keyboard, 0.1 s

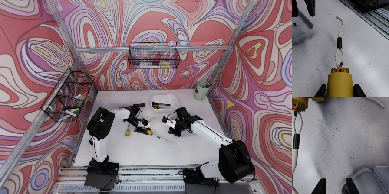R 151 794 377, -42 89 20, 41 -1 91, 26. L -6 820 380, 78 47 -41, -47 2 -88, 31. Camera 897, -2 75 66, 100 3 0

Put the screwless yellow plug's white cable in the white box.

R> a17 f4 s11 q1 j1 L> x31
